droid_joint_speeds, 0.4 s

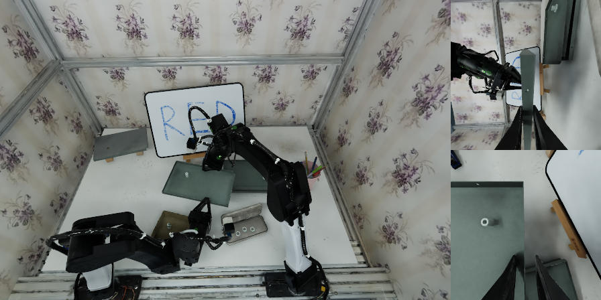R joints 29 119 107 -57 -21 -41, 383 -6 155, 13 50 -85, 97 -25 0, 25. L joints -77 105 30 72 -61 88, 232 -13 146, 97 -25 -1, -1 2 -100, 12. Camera -146 -66 863, 65 -2 -76, -2 -100 0

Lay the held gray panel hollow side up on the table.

[0.01, 0.00, 0.01, 0.00, 0.00, 0.00, 0.72, 0.00, 0.01, 0.00, -0.01, -0.01, 0.00, 1.00]
